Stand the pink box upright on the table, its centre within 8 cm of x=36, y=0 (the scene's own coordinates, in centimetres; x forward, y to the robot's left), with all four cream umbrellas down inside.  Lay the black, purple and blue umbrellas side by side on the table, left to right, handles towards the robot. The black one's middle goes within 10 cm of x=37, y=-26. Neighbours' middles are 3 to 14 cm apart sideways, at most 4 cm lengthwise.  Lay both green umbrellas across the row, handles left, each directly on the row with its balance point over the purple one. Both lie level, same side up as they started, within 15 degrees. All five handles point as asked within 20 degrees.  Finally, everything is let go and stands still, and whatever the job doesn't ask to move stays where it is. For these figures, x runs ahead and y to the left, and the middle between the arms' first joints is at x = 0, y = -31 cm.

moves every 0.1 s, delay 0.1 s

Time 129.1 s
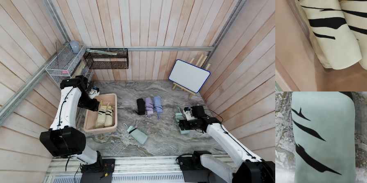C551 R588686322496595532600501509080 L425647334498600507596504471065

R498522527509500500500
R499515522508500500500
R499506517506500500500
R499502512504500500500
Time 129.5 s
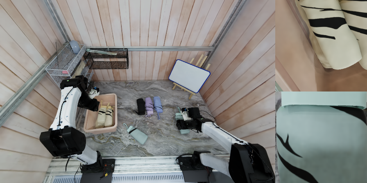C551 R588695328496593536600500509080 L425647334498600507596504471065

R499500508
R499500504
R499501502
R499501502
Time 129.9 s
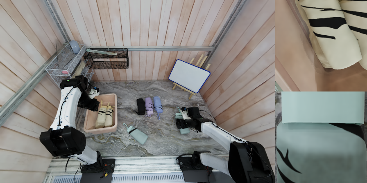C551 R588695330496592539600500509080 L425647334498600507596504471065

R499501501
hold
R500499502
hold
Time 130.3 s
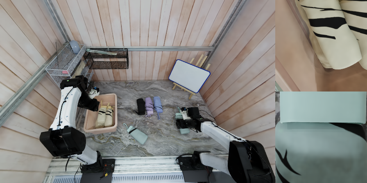C551 R588696330496592538600500509080 L425647334498600507596504471065

hold
R500499501
R500498501
R500498501
R501499501
R500498501501500500460
R500498501501500500460
R500498501501500500460
R500499501500500500460
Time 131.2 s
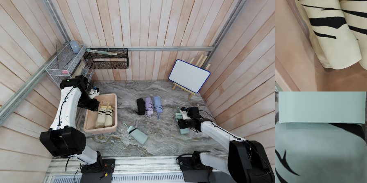C551 R588696330496592538600500509048 L425647334498600507596504471065

R500499501501500500460
R500499501500500500460
hold
hold
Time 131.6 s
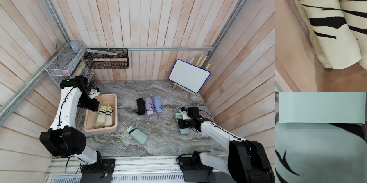C551 R588696330496592538600500509048 L425647334498600507596504471065

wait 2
R500486501
R500473501
R494453506500496500490
R487440508499492499490
R467450519495478497490
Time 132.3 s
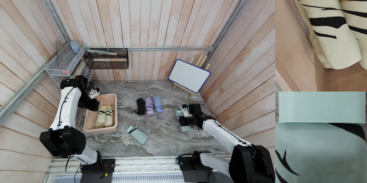C551 R587686333496591540600500509048 L425647334498600507596504471065

R450466525491466496490
R438487530488457495490
R435497531488453495490
R433497533492450497490
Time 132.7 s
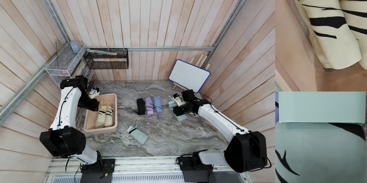C551 R572672346488593534592498540048 L425647334498600507596504471065

R432494536495449499490
R432495536498448502490
R433498534498448503490
R437502528498450504490
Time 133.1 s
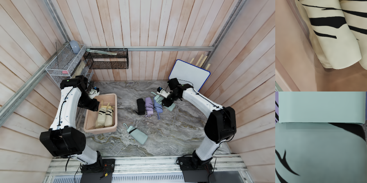C551 R551670364475594524563497578048 L425647334498600507596504471065

R441504522498453505490
R450509513498459505490
R457512506497464505490
R466523499495470504490
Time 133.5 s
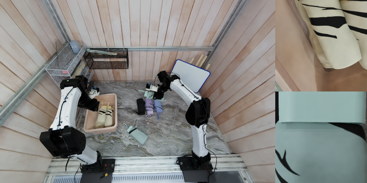C551 R533670378464592515525494597048 L425647334498600507596504471065

R472532496494475503490
R482540489492482501490
R488542486491488500490
R492534485492492501490
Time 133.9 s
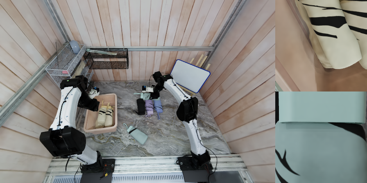C551 R526678382461592507505495600048 L425647334498600507596504471065

R493529486493495502490
R493522488494496502490
R492515490495496502490
R492509492496497503490
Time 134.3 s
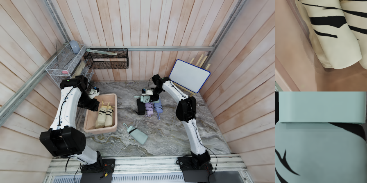C551 R527685380463593503502498600048 L425647334498600507596504471065

R492509491496497503490
R492508491496497503490
R492509490495497503490
R494509490495497502490
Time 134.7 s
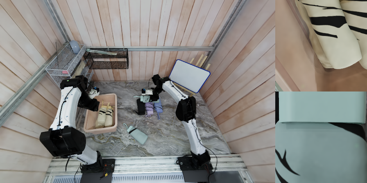C551 R526685380462592503502498600048 L425647334498600507596504471065

R496508491496498501490
R498506493497499500490
R500502496
hold
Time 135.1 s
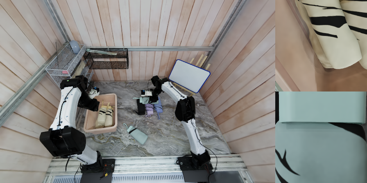C551 R525687378460592499499501600048 L425647334498600507596504471065

hold
R501499499499500500518
R501499499499500500518
R501499500500500500516
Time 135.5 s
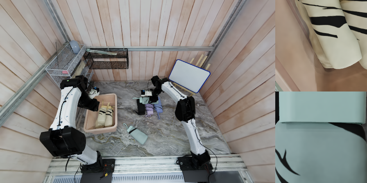C551 R524687378460591498499501600056 L425647334498600507596504471065

R502499502
R502500502
R502500501
R502500501
R503500501
R503500501
R503500500
R503500500
R502500500
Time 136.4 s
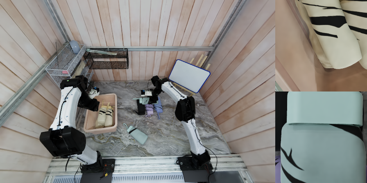C551 R524687378459591498499502600064 L425647334498600507596504471065

R502498501
R501498501
R501497501
R500497501
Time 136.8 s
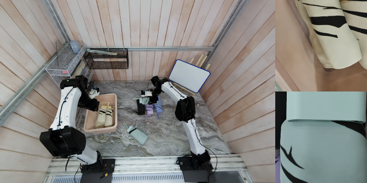C551 R524688378460592498499502600064 L425647334498600507596504471065

R504485501
R507472501
R504455488501504499500
R500445474499507497500
R490455448495514493500
R477463433494518491500
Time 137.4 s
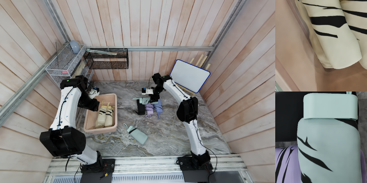C551 R526676375462592500503501600064 L425647334498600507596504471065

R465476421493521489500
R461483425494524488500
R464487433496528488500
R469488436497531488500
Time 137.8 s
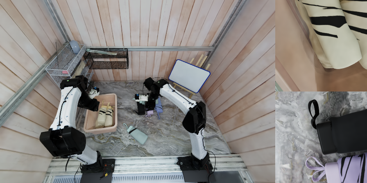C551 R515667347473596497516507599064 L425647334498600507596504471065

R471487435497532488500
R472485432498532488500
R477486438498531488500
R480484446500529489500
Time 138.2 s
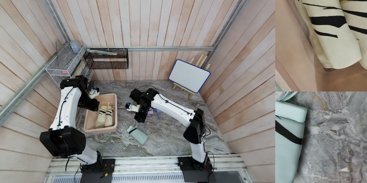C551 R503664324486599499537506593064 L425647334498600507596504471065

R486486463501525492500
R491496474500521492500
R498507488499515492500
R501510497499511493500
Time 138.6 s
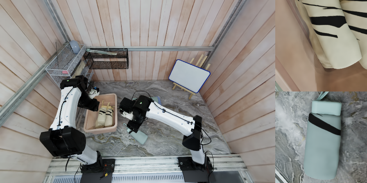C551 R497657310490600502554504584064 L425647334498600507596504471065

R501508501500507496500
R499505502501504498500
R497505502501503498500
R497505502501502498500
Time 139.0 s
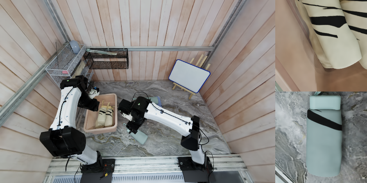C551 R497658309493600502559503581064 L425647334498600507596504471065

R497505502
R498504501
R498502500
hold
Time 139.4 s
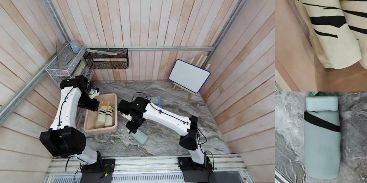C551 R497659310495600502560501580064 L425647334498600507596504471065

hold
hold
hold
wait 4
R501512499499500499521
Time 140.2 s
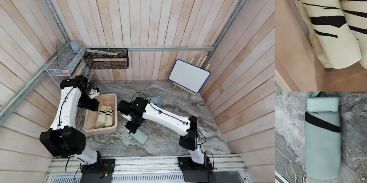C551 R497659309495600503560501580064 L425647334498600507596504471065

R502524497498501497521
R505546495497501495511
R503559495498501496500
R499562497
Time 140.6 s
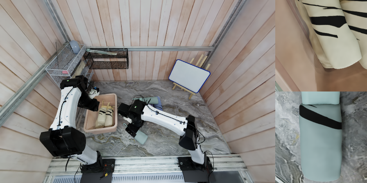C551 R500669308502600499560499580084 L425647334498600507596504471065

R493557501501501503500
R488547504502501506500
R488542505502501506500
R490535504502501505500
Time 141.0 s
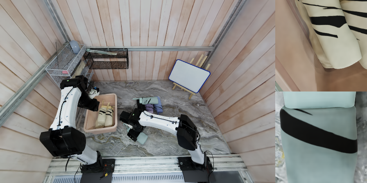C551 R500686307505600498560499580084 L425647334498600507596504471065

R493529503501501504500
R495518502501501503500
R496510501
R498506500
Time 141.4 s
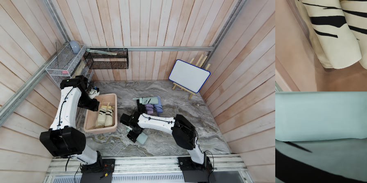C551 R499694307502600499561499580084 L425647334498600507596504471065

R500506499
R502506499
R502506498
R503505498
